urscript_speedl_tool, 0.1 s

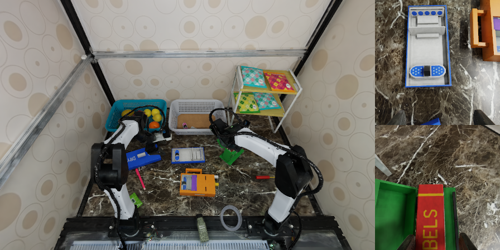R 266 723 493, 52 70 49, 69 -1 -72, 45. L -123 746 462, 64 77 -1, 1 -2 -100, 65. Camera 875, 0 77 64, 100 0 0

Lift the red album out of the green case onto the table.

speedl(in_tool([-0.005, 0.000, 0.028, 0.00, 0.00, 0.00]), a=5) # right
rq_move(130) # right
speedl(in_tool([0.000, 0.000, 0.000, 0.00, 0.00, 0.00]), a=5) # left
rq_move(75) # left
